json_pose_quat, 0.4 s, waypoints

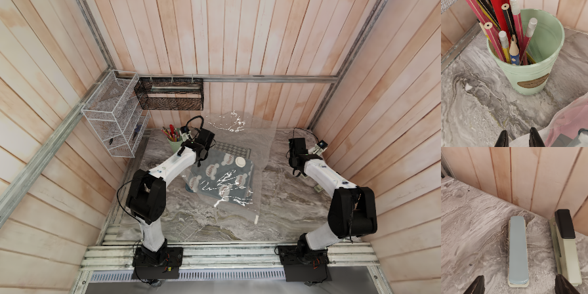R 375 -408 164, 41 -73 -54, -87 -49 0, 59. L 444 214 180, 64 49 -59, 54 -83 -11, 18. Camera -121 55 881, 63 -2 -78, -1 -100 1
{"right": {"position": [0.375, -0.408, 0.164], "rotation": [0.243, 0.758, -0.443, 0.413], "gripper": 0.059}, "left": {"position": [0.444, 0.214, 0.180], "rotation": [0.174, -0.862, -0.231, -0.415], "gripper": 0.018}}

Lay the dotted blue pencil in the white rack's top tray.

{"right": {"rotation": [0.243, 0.758, -0.443, 0.412], "gripper": 0.060}, "left": {"position": [0.451, 0.207, 0.186], "rotation": [0.191, -0.852, -0.241, -0.423]}}
